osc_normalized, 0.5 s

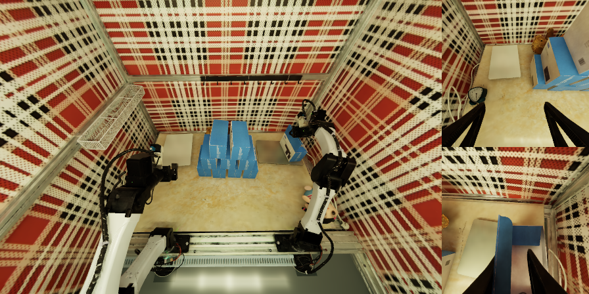R 575 -427 172, 63 10 -77, 9 -99 -6, 40. L 263 298 284, 78 -1 -62, -1 -100 0, 92. Camera -50 53 799, 63 0 -77, -1 -100 -1

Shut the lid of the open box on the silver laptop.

[-0.019, -0.071, -0.017, 0.009, -0.032, 0.003, 0.15, 0.000, 0.000, 0.000, 0.000, 0.000, 0.000, -0.98]
